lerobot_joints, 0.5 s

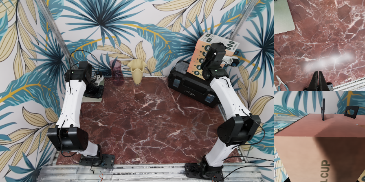R joints 9 103 106 -2 40 89, 540 -325 440, 86 -51 -4, -4 2 -100, 56. L joints 8 83 94 -85 13 11, 288 310 259, 28 -16 -95, -10 -99 14, 1. Camera -135 55 883, 61 6 -79, 10 -100 0
{"right_j1.pos": 8.6, "right_j2.pos": 102.9, "right_j3.pos": 105.8, "right_j4.pos": -2.1, "right_j5.pos": 39.8, "right_j6.pos": 88.8, "right_grip.pos": 62, "left_j1.pos": 7.9, "left_j2.pos": 82.9, "left_j3.pos": 94.3, "left_j4.pos": -84.8, "left_j5.pos": 13.0, "left_j6.pos": 11.0, "left_grip.pos": 2}

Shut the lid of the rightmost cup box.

{"right_j1.pos": 9.0, "right_j2.pos": 102.0, "right_j3.pos": 105.0, "right_j4.pos": -2.1, "right_j5.pos": 39.9, "right_j6.pos": 88.8, "right_grip.pos": 61, "left_j1.pos": 7.9, "left_j2.pos": 82.9, "left_j3.pos": 94.3, "left_j4.pos": -84.8, "left_j5.pos": 13.0, "left_j6.pos": 11.0, "left_grip.pos": 2}
